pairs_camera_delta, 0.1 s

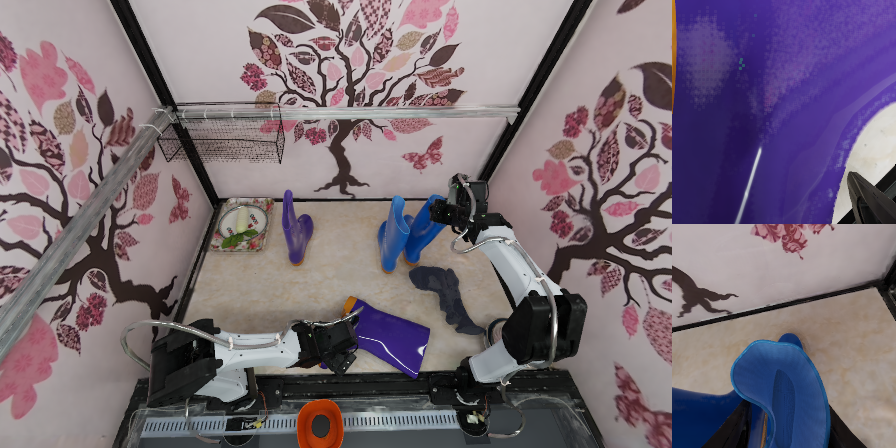R 329 -45 866, -7 -20 98, 97 20 11, 47. L 2 366 807, 29 36 88, 71 54 -45, 95. Camera 882, 0 -64 -77

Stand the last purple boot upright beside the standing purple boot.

R: position x=-5 y=+0 z=+1 rotation rx=-0.5 ry=-0.9 rz=-0.3 grip=-45 | L: position x=+2 y=+0 z=+1 rotation rx=+0.1 ry=+0.1 rz=-0.1 grip=-1
